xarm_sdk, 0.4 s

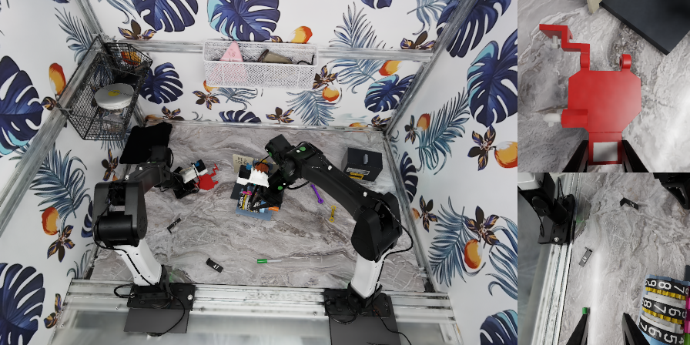R 240 30 203, -29 64 -71, 94 6 -34, 30. L 379 259 57, 32 -45 -83, -85 -52 -5, 28. Camera -144 17 936, 56 0 -83, 3 -100 2
right.set_servo_cartesian([240.5, 29.6, 202.5, -154.3, -38.4, 76.7])
right.set_gripper_position(273)
left.set_servo_cartesian([379.3, 259.1, 57.0, -176.4, -33.3, -60.4])
left.set_gripper_position(253)

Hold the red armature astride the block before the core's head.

right.set_servo_cartesian([240.6, 29.5, 202.5, -154.4, -38.4, 76.8])
right.set_gripper_position(284)
left.set_servo_cartesian([381.2, 259.3, 57.1, -176.2, -33.5, -60.2])
left.set_gripper_position(129)
